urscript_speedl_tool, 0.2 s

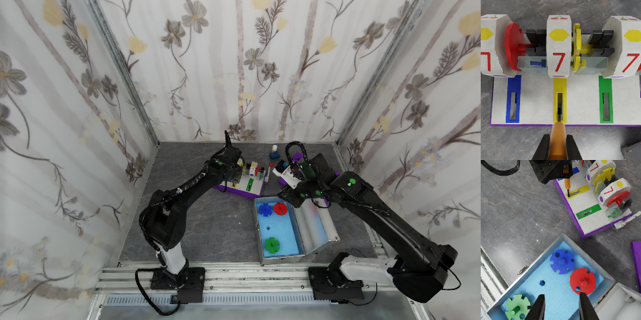R 158 616 354, -49 80 36, 66 7 75, 30. L -29 747 520, 16 85 51, 95 0 -30, 15. Camera 901, 1 77 63, 100 -1 0

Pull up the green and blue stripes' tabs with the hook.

speedl(in_tool([0.000, 0.000, 0.000, 0.00, 0.00, 0.00]), a=5) # right
rq_move(176) # right
speedl(in_tool([-0.005, 0.001, 0.024, 0.02, -0.08, 0.02]), a=5) # left
rq_move(255) # left
